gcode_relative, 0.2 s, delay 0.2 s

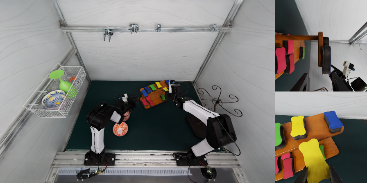R 444 -199 183, 82 7 -56, 7 -100 -1, 31. L 415 53 141, 71 -70 -1, -1 -2 100, 40. Camera -150 53 875, 66 0 -75, 0 -100 0

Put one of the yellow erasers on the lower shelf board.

T1 G91 G1 X0.7 Y15.0 Z-39.4 A-0.1 B-0.6 C4.2 S24.5
T2 G91 G1 X0.0 Y0.0 Z0.0 A0.0 B0.0 C0.0 S39.8
